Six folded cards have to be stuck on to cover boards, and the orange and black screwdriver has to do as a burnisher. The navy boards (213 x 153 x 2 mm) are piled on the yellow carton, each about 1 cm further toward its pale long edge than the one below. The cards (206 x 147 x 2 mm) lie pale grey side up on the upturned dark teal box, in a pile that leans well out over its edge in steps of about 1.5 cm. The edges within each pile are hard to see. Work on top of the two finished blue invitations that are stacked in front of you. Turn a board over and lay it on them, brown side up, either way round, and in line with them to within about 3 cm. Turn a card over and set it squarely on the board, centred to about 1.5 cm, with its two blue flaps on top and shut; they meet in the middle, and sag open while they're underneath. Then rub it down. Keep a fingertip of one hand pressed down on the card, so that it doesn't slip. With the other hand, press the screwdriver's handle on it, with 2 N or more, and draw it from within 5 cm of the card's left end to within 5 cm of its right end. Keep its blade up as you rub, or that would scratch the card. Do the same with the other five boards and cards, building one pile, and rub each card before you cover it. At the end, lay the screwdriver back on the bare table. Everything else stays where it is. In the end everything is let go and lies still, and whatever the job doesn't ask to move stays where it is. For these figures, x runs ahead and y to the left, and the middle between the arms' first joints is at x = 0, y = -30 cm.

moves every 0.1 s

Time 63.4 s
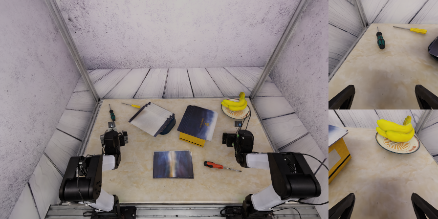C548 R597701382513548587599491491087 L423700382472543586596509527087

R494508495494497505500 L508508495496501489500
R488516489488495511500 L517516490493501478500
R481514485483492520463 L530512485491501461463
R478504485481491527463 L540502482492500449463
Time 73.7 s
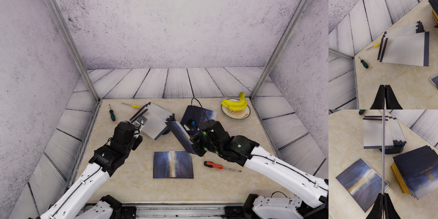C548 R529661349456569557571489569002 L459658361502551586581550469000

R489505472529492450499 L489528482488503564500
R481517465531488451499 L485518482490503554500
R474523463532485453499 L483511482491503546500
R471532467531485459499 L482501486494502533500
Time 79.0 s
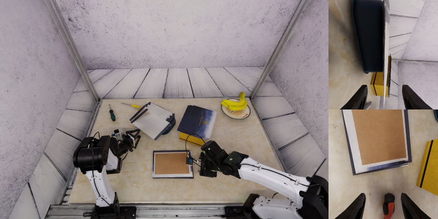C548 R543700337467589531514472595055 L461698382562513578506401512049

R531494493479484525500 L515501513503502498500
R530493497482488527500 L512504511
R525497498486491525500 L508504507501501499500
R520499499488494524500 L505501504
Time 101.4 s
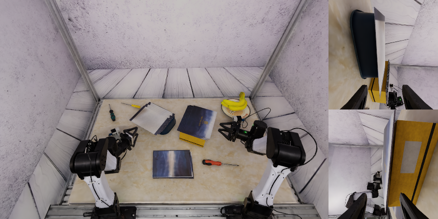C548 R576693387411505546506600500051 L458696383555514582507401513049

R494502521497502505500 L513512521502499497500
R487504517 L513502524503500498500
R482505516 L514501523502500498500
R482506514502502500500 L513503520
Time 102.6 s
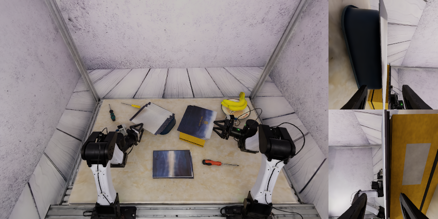C548 R568695391410503544502600496051 L464699392555511583506401510049

R500503507503503499500 L503502503
R501501505502502499500 L502501501
R501499503
hold
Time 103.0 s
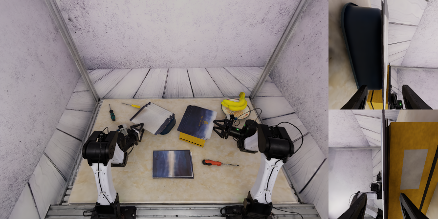C548 R568696392411503546502600498051 L465699393555511583504401510049

hold
hold
hold
R500500499501500500460 L500500500500501500460
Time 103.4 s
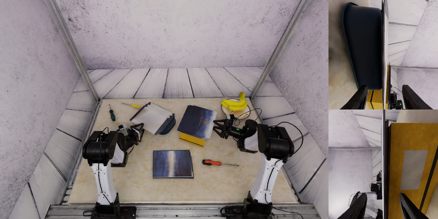C548 R568696393411503546502600498042 L465699393555511583504401510040

R500500499500500500460 L500500500500501500460
R500500499500500500467 L500500500500501500468
R500501499500500500488 L499501500500500500489
hold
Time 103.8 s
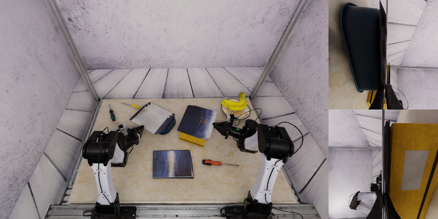C548 R568696393411503546502600499002 L465699393555510583504401510002

L499502500
hold
R500500499
R500498499500500501499 L500501500
R500491499500500503499 L500495500500500498498
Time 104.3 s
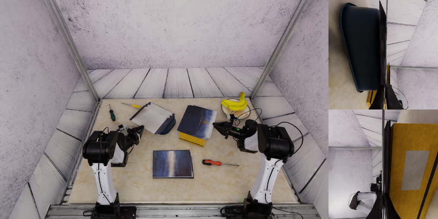C548 R568695393411502546502600499002 L465699393555510583504401509002

R500484499500500505499 L500490500501500497498
R498479499502501503499 L500484499502500498498
R497477498503502501499 L501478499503501499498
R490474490507505494499 L501474496503501505498
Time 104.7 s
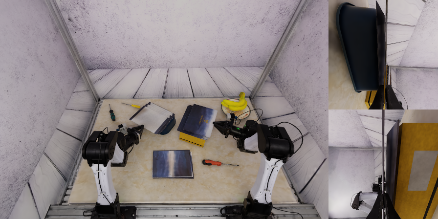C548 R568693392412500547501600500002 L465697393555509583503400509001

R484465484512507488499 L500472493503502512499
R477458473518508481499 L499468486504502520499
R474458467520509476499 L497469480504502526499
R476471464517509472499 L495473474503502530499
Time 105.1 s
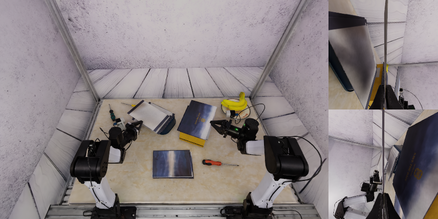C548 R560680384414504551514598516002 L465685391555511583516401502001

R480482464514509470499 L493479471502501532499
R485494467511509468499 L491487468500501533499
R488504467507509466499 L489491467499500535499
R491510467505508463499 L487492467499500537499
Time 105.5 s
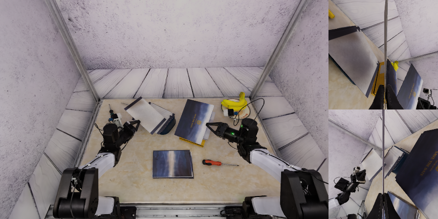C548 R551668372421518559545582535002 L462673382551522583547412495001

R494511467504507460499 L487488468500501540499
R498509469504505455499 L484482468503501545499
R501503471505503452499 L483479466504502550499
R502498471506500447499 L483476465506503558499
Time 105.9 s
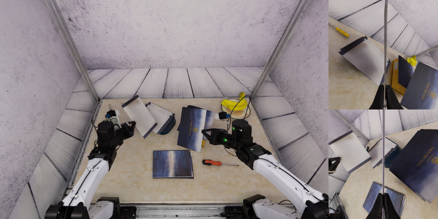C548 R544666361434543561573555541002 L458663373539534585578438489001

R504498469506499443499 L482473466507504564499
R503495470508498441499 L484476470507505568499
R503493473509497440499 L485480473506505571499
R499494477513498441499 L487498476501505572499
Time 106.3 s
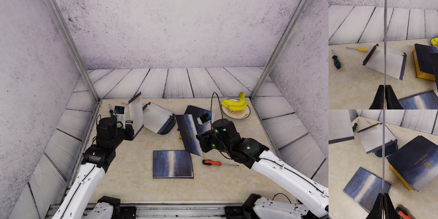C548 R535660351455565562584507554002 L457653366522543588597496478001

R496494480516499443499 L487510478498505573499
R484499475523494446499 L485524478493505572499
R474502473528490449499 L483531479489504572499
R469518467530482450499 L482530480488504567499
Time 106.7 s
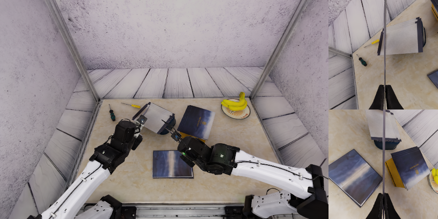C548 R520663339479569569562455564002 L459661360498556583576555464001

R466530464530477452499 L483526480488505563499
R475538468527477457499 L483516481492505554499
R481545472523479462499 L485508483494505546499
R490539483517486474499 L487501486497503534499
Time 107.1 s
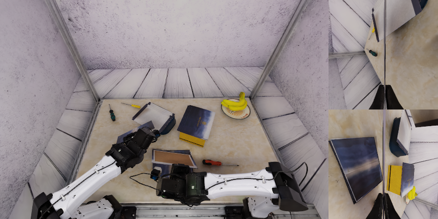C548 R507680324485561578513423563002 L459669355477559578536579451001

R494532491513492483499 L489499489498502525499
R501519500509497492499 L490496492500501516499
R504513504507500496499 L491494495501500509499
R507506504506501498499 L492494496502499506499
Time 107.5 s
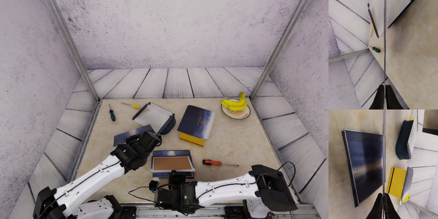C548 R506689323487558580501419559002 L458670354471556577524583449001

R507503504505502498499 L493495496501499504499
R507501504505502498499 L493495496501499504499
R507499504504502498499 L493496496501499504499
R507498503504502498499 L494495497501499503499
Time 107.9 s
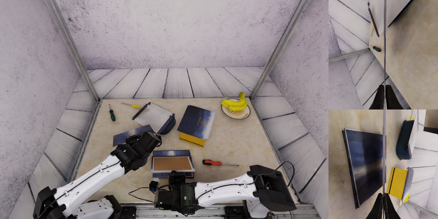C548 R506690323487557581501419558002 L457670353469556577522583449001

R507497503504502498499 L495495497
R507497503504502498499 L496496498
R507497503504502498499 L498496498
R507498503503502498499 L499497499
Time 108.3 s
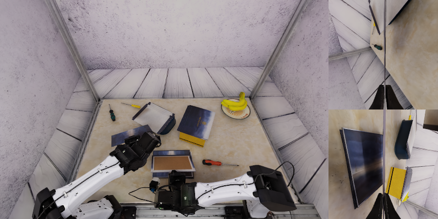C548 R506690323487556582501418557002 L456669353468555577521584449001

R506499502502501498499
R505500501
R503500500
hold
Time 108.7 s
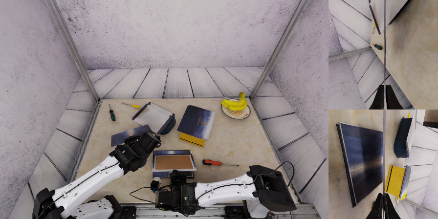C548 R508690323489555583500417555002 L456669352468555577521584449001

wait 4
R497501500500500502499
R495502501
R494506502500500504499
R492511503500500504499
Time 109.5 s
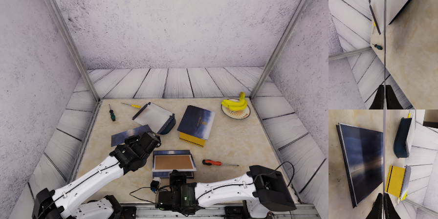C548 R507690323488555583501417555002 L456669353468555577521584450001

R491520504500500504499
R491526506
R491529507500499502514
R490532506499499503513
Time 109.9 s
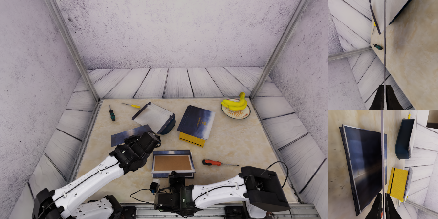C548 R506696324488552584501415553009 L456668353468554577521584450001

R491536507497499502510
R491535507497499501500
R493530506497499500500
R495526505497499500500
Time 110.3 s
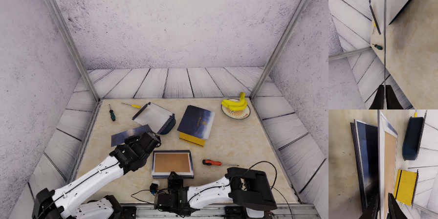C548 R505706326489552585500415552014 L456668353468554577521584450001

R500519502496500500500
R503514500496502499500
R504510492496502499500
R505509485496502499500
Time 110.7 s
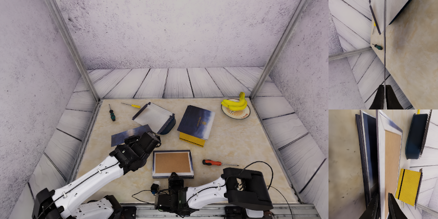C548 R507709326491553584500415553014 L456668353468554577521584450001

R504511475488497496500 L499500500501499500499
R501512466480492493500 L498500499
R514503473467488494500 L500501492502498499499
R526489480457486496500 L502502484504498498499
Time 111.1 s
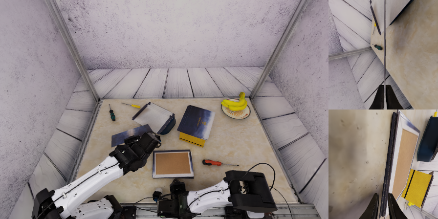C548 R510711319490567574491426566014 L457668352469554578523584451001

R538477495453486502540 L514507469505502498499
R543478505452486505540 L521512458505506498499
R546489509456484507524 L535526450503512500499
R544495507459482510500 L542535448501515501499
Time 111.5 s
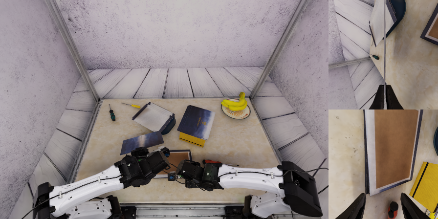C548 R526701329482588543497455589054 L471671339486552584521585451001

R540496504464481515500 L552542457499515505499
R535492503469481520500 L557545467498512508499
R531491503474482526500 L558538480499508507499
R528489504478483530500 L561525488501505503499
